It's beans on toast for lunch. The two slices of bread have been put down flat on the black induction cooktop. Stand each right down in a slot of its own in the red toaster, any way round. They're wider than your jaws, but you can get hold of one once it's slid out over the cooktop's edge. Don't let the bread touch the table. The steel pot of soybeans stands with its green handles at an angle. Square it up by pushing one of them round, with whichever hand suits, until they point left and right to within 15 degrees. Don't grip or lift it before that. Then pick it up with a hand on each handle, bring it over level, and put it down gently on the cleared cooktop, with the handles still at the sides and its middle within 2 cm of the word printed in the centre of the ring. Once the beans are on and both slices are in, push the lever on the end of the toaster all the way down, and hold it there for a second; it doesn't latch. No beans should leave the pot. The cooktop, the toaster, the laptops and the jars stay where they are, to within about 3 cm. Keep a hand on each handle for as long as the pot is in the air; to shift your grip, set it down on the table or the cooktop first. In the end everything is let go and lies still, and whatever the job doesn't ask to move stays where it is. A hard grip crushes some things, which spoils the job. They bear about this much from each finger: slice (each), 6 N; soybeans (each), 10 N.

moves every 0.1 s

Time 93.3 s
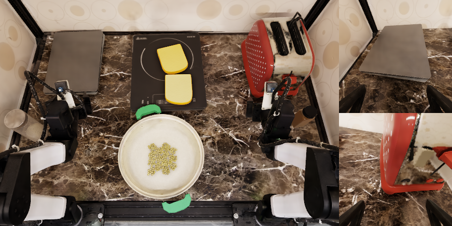C566 R585694352517546587597478493093 L413689349477539589597514519093

R495493487502495496460 L510495502497506501461
R490487475505490492460 L520490503495512503461
R490485474505489491468 L520487504495512503479
R487480478508486489488 L527480508495516504500
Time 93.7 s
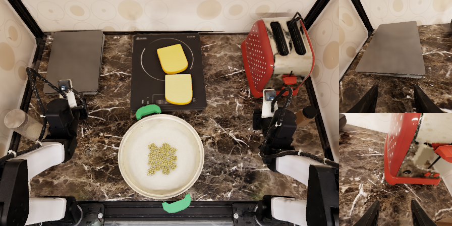C566 R584692344514544589596472499046 L416688349483543589598516512054

R485480482509483487493 L531481508493519505500
R481485482510480485500 L536481508491523506500
R480486487511479484500 L539480506490524507500
R478487494511478483500 L540483505489525507500
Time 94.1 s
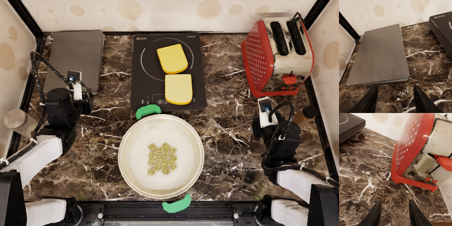C566 R579690338503537593591460512042 L425682352498549587597520491054

R478486498512478483500 L541485503488525507500
R477485501513477483500 L540489501488525507500
R477489502513477483500 L540490500488525506500
R476491502513477482500 L540495500488525506500
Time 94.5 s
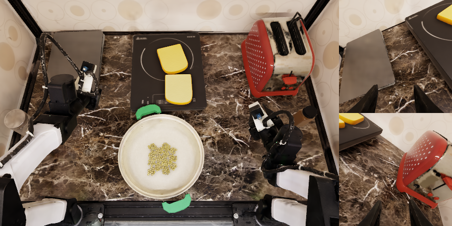C566 R574689338489529595580446526042 L436676354514557581591524468054

R476491502514477482500 L540499500487525506500
R476489503514477482500 L540502500486525507500
R477489503514477483500 L540502499487525507500
R477488503515476483500 L540503499488526506500
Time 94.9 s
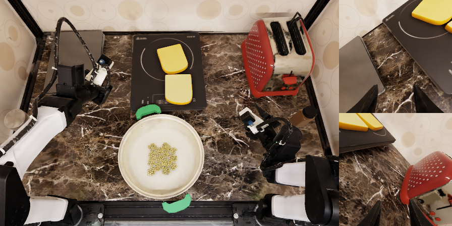C566 R569689339474524593564432536042 L447676356527567569580524445054

R477488504515476483500 L540504498488526506500
R477488505515476483500 L540506497487525506500
R476489504515477483500 L541506497488525506500
R477492503513477483500 L540507496488525505500
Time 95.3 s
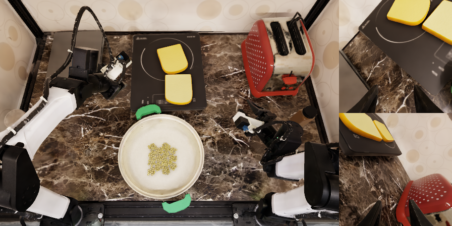C566 R563687341458519589544419538042 L458676357536576554564522426054

R477495502512477483500 L539508496487525505500
R477497501511477483500 L538510496487525505500
R478503500509477483500 L539510495487526505500
R477507498507477483500 L539511492487526505500
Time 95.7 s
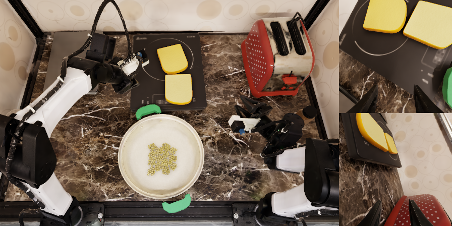C566 R558684343444516581522408533042 L469678360542583537544517412054

R477509497507477483500 L539511491486526505500
R478509496506479485500 L536510490486524505500
R480510495504480487500 L530509489487521505500
R481510495502483489500 L524509486488518504500
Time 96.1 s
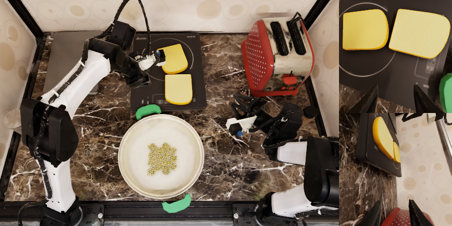C566 R554684344433518572502404526042 L480680363543588521524511404054

R486510495500487492500 L514507484490513503500
R487509494500489494500 L512507485490512502500
R488508494499490495500 L511506487491510501500
R488505495500490496500 L514505491492510500500
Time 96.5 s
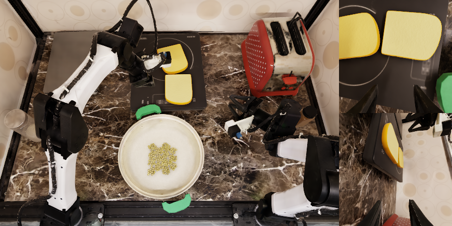C566 R551686344429522567492403524042 L483681362542590512515506401054

R489504496500490496500 L514506489492509500500
R490504496500491497500 L514505489492509501500
R490504496500491497500 L513505489493509501500
R490504495499491497500 L512505490493509500500
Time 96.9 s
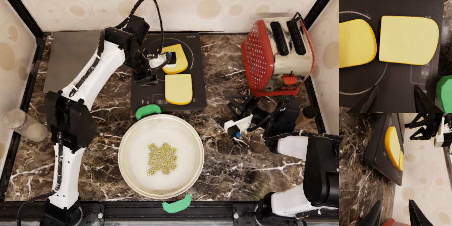C566 R550686344426524563487403520042 L486682363541591507508504400054

R491504495499493498500 L508505488493507500500
R492504495498494499500 L506504488493505500500
R493504495497495500500 L504503488494504499500
R494502495497496501500 L505503490495503499500
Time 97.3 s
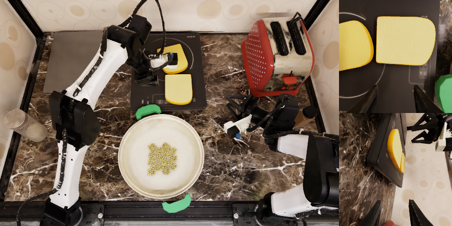C566 R550687344425525562484403520042 L487682362540592504505502400054

R494501496498496501500 L505503491495503499500
R494501496498496502500 L505503491496503499500
R495500497498497501500 L505503493497502499500
R497500498 L503502494497502499500
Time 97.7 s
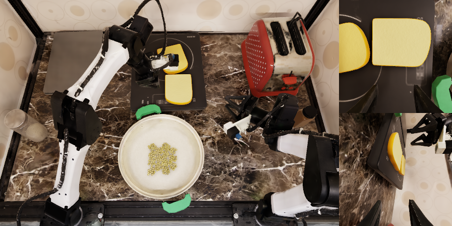C566 R548687343424525559484404521042 L488682361541591501503499400054

R498501499 L501502497
L500502499
hold
L499498501
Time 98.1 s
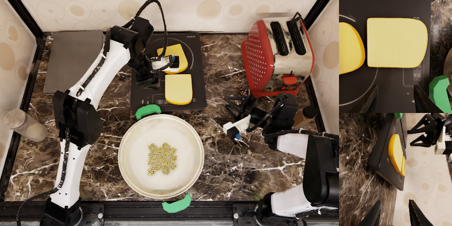C566 R548687343423526558484404522042 L488683360541591498502497400054

L499497502
L499497502
L499498502
L500498502
L500497502
L500498502
hold
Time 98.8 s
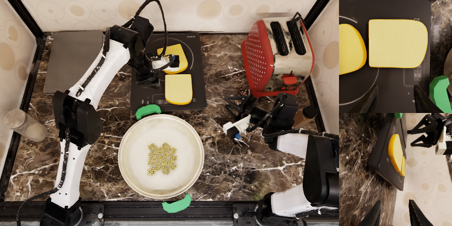C566 R548687343423526558484404522042 L488683360541591499502497400054

hold
hold
L503515498500499500500
L506529497500498500500
L505527497
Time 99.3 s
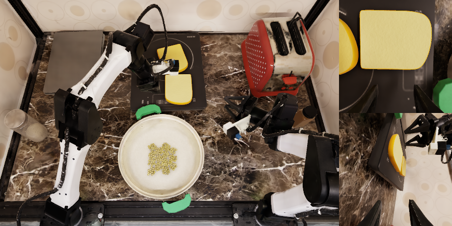C566 R548687343423526558484404522042 L488691358540592495502493400054

L506518501503497499500
L508509507507498497500
L508509506506498498500
L510508505505498499500
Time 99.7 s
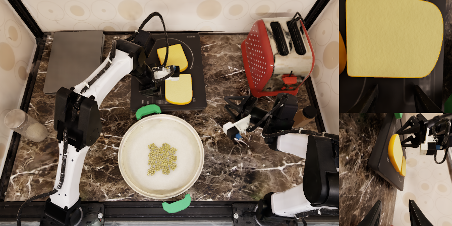C566 R548687343423526558484404522042 L489696359541591498503496400054

L517508502503497500500
L522507497501495501500
L528507493500492501500
L530508492499490502500
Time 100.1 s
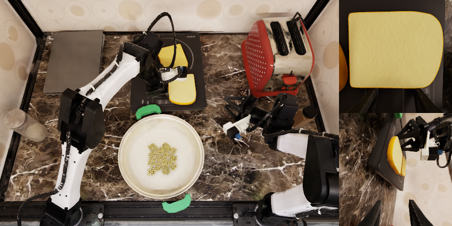C566 R548687343423526558484404522042 L497696358543590501505499400054

L532508493499487502500
L531508494499485502500
L521508499500486502500
L518508502500486502500
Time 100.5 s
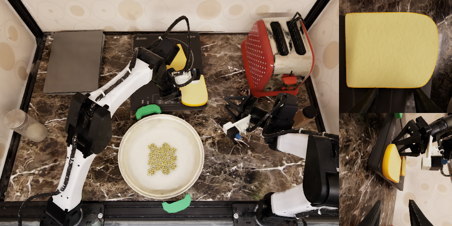C566 R548687343423526558484404522042 L507695354543590503513498401054

L515509504500486503500
L515509504500487503500
L516507504501489502500
L515507503501490502500
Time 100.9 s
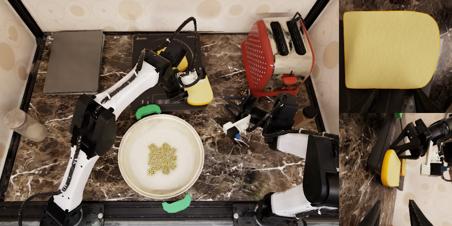C566 R548687343423526558484404521042 L512696354542591507522497402054

L512507504501491502500
L510507505501491502500
L506505504501493502500
L502503504501495502500
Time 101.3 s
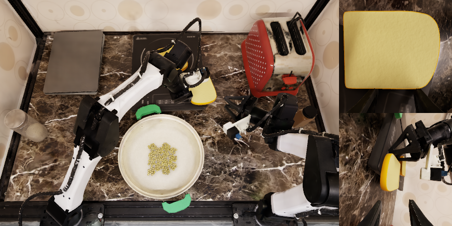C566 R548687343423526558484404521042 L515696354541591508527497404054

L500501504501496502500
L499499504502497502500
L498500503501497502500
L498502503501497502500
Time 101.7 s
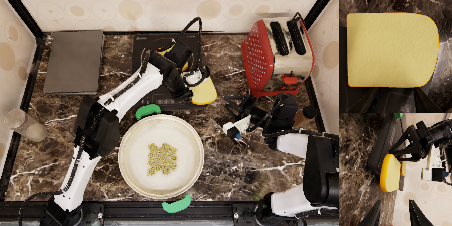C566 R548687343423526559484404521042 L515695354541591509527497404054

L498502503501497502500
L498501503501497502500
L498501503501497502500
L498501503501497502500
L499501502501497502500
L499501502
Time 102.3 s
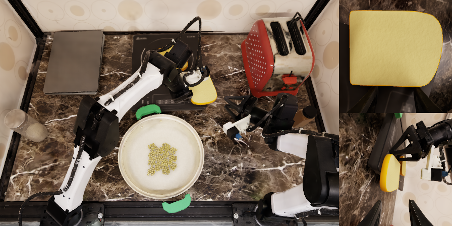C566 R548687343423526559484404521042 L514695354540591510529498404054

hold
hold
hold
hold
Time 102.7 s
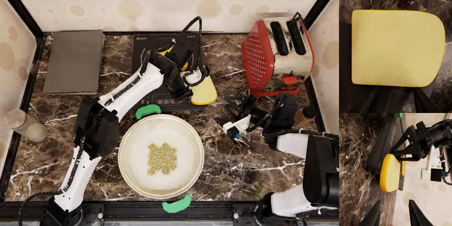C566 R548687343423526559484404521042 L514695355539591511530499405054

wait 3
L493489497
L485476495
L485476495
R496512506501496502500 L478466499502497497495
R493525512501492503500 L470457505505493495495
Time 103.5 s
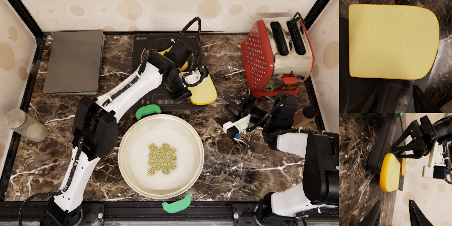C566 R548689344423526558484404521042 L511693352537592510531497405051

R492525511500491503500 L471460508505493495495
R486519511502489503500 L475465521508488493495
R480510511505487503500 L481476529509484491495
R476508513504487503500 L480486533509480491495
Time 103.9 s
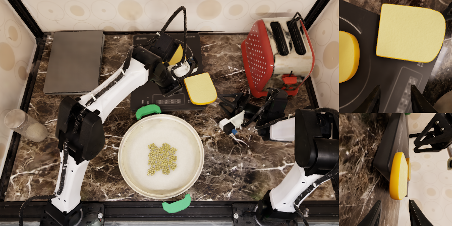C566 R544696350418524551485403521042 L504687357540590517542499409044

R475507511502489502500 L478486538510477490495
R475502509502490502495 L478480542513475489495
R475501509501491502495 L479475544514475489495
R483503504499493502495 L480472545515475488495
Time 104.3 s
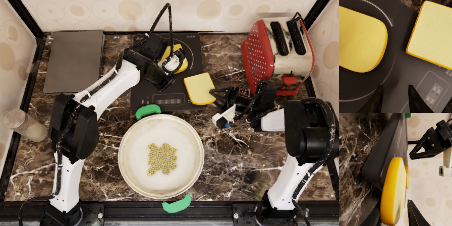C566 R536696355413522545483403516037 L498690366539587531561501421037

R491505499497496502495 L480472546515475488495
R497506495497497501495 L478475544515475489495
R499506494497498501495 L477475544515474489495
R498506494497498501495 L477474544515474489495
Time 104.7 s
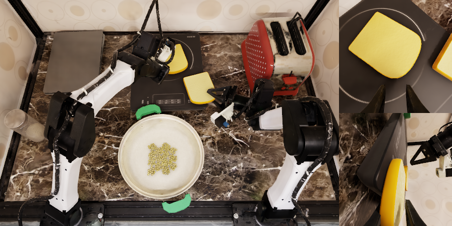C566 R535696356413522544483403515030 L494689377536580547578502437030

R498506494497498501495 L476474544515474489495
R499505495497498501495 L474476544515474489495
R499504495497498501495 L473482543514474490495
R499502496498499501495 L479488532510480493495
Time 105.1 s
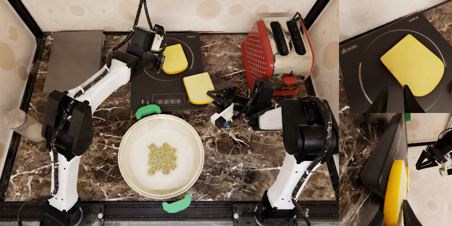C566 R535697355412522542484403517023 L489684388530571564590501456024

R500500498499499500495 L485494521507487495495
R500498499499500500495 L490497513504493497495
R500497499500500500495 L492496510504495498495
R500492500500500500495 L492496509504496499495
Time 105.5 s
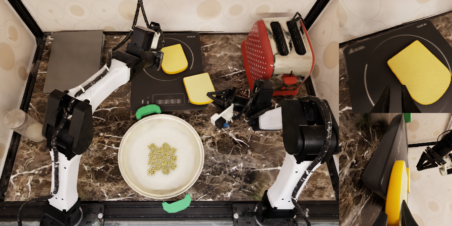C566 R535697354412522542484403518016 L488684390528569567593499462017

R501488500501500500495 L492496508504497499495
R501482501501500500495 L493498507503498499495
R501475501 L494500503501499500495
R501477502 L497501500500499500495
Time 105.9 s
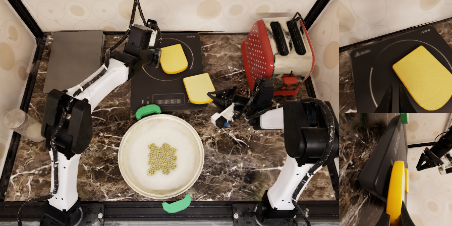C566 R535695354412522541484403519011 L486683392527566570594499465009

R501478502 L500502498500500501495
R501480502 L501502498500500500495
R501478502 L502500498
R501477503503501500500 L502498499
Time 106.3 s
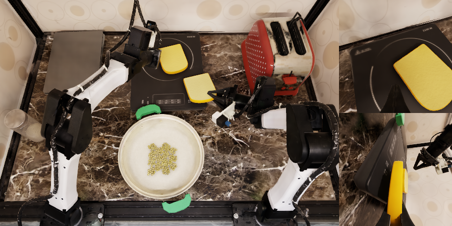C566 R535692353412523541484403521011 L485684392526567570594500465000

R501477503504501500500 L502497499
R501477503504501500500 L502497499
R501477504504501499500 L501497499
R501479504504501499500 L501497500
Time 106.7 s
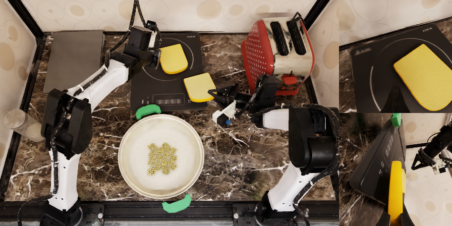C566 R535690353412523541485404521011 L485684392526567570594500465000

R501481505504501499500 L500497500
R501484504504501499500 L500497500
R501486504505501499500 L500497500
R501485504505501499500 L500498500
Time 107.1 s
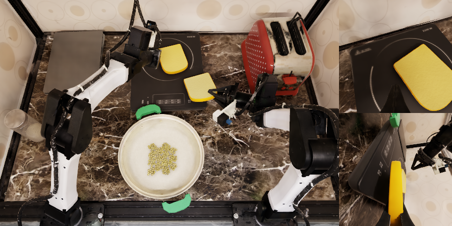C566 R535689353412524540485404522011 L485684392526567570594500465000

R501485505506501499500 L500497500
R501486505505501499500 L500497500
R501491504504501499500 L501498500
R501497502 L501497500
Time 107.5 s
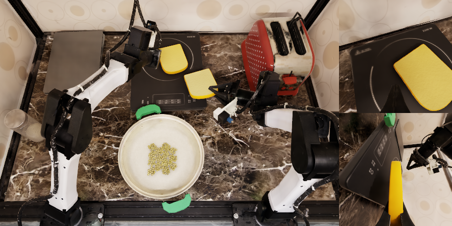C566 R535685354412522541484403518011 L485684392526567570594500465000

L500497500
R501502501 L500498500
R500502501 L500498500
L501498500
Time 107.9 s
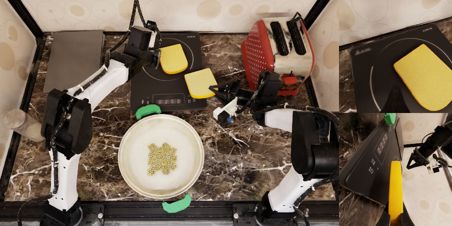C566 R535685355412522542484403518011 L485684392526567570594500465000

L500498500
L500498500
L500498500
R507488503496505504500 L500511500
R514475506492510508500 L500524500
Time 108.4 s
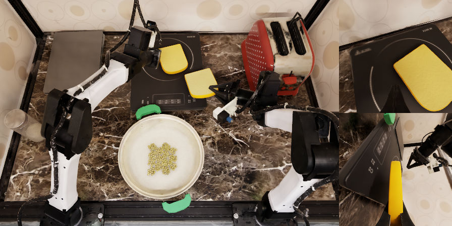C566 R535684355413522543485403520011 L485685392526567570594500465000

R514474506492510508500 L500525500
R518468507490513510500 L500528501
R522469509487515511500 L501528503
R519477507488513510500 L501529503
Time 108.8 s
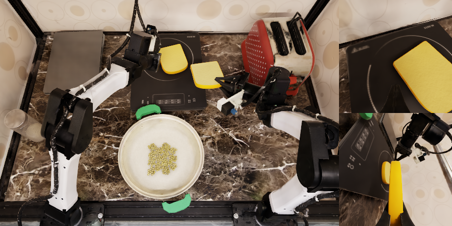C566 R539673357416518551496404527011 L485688392527565571594499465000

R520473508487514510500 L504532501
R521471509485516512500 L506534501497501501500
R519476508487514510500 L505534500497501502500
R521471510487515511500 L508531500496500502500
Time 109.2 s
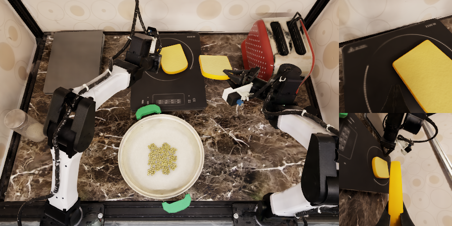C566 R544665359422516560508407536011 L486691393527565571594499465000

R523469512485516512500 L514526500497500502500
R521474511487514510500 L515522500497500502500
R522469511487515511500 L519517502
R523469511485516512500 L520515503
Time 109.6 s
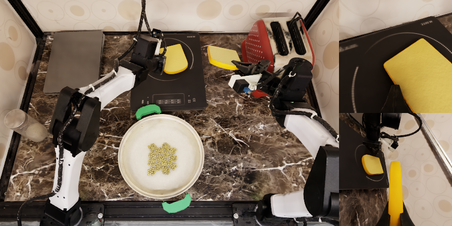C566 R548655362428516568521412543011 L490693393528565571594499465000

R520476510487514510500 L515517502498499502500
R523472511487516511500 L516520500497499502500
R526471511485517512500 L517523499496499503500
R523478509487515510500 L514522500496499503500
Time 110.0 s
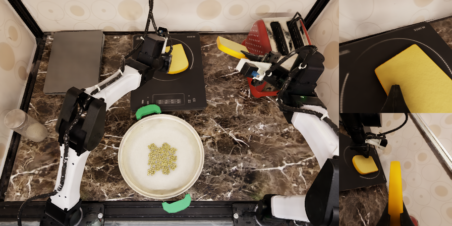C566 R554646365437518575535420548011 L496692394528563572593499465000

R526475510487516511500 L515521500496499503500
R527477510485517512500 L515521499496499503500
R533475514484520514500 L516520500496499503500
R536473514484521515500 L516520499495499503500
